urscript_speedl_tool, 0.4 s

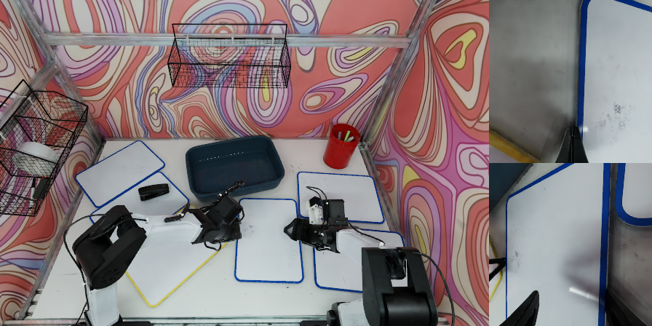R 162 852 427, -51 75 42, 82 57 -1, 64. L -36 869 439, 30 87 38, 95 -32 0, 0. Camera 883, 0 76 65, 100 0 0

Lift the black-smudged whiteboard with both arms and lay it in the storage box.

speedl(in_tool([0.008, 0.022, -0.022, 0.32, 0.03, 0.22]), a=5) # right
rq_move(90) # right
speedl(in_tool([0.000, -0.018, -0.007, 0.09, -0.02, 0.00]), a=5) # left
rq_move(255) # left
